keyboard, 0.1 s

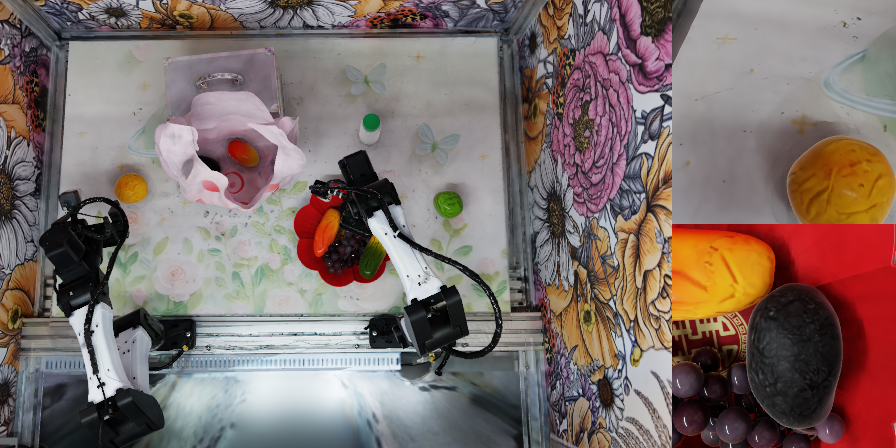R 54 1277 235, -9 99 10, 37 -6 93, 71. L -521 1245 229, -16 59 79, 98 0 19, 94. Camera 1410, 0 99 16, 100 0 0

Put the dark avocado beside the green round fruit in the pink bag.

R> a1 f12 w1
